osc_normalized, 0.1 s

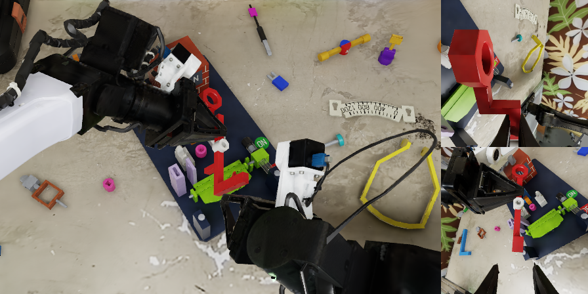R 200 -24 183, 69 43 -58, 6 -83 -55, 39. L 326 3 151, -1 -82 -57, -4 -57 82, 9. Camera 11 17 709, 46 -3 -89, -3 -100 2

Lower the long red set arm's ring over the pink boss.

[0.010, 0.009, -0.013, 0.000, 0.000, 0.000, 0.15, 0.000, 0.000, 0.000, 0.000, 0.000, 0.000, 1.00]
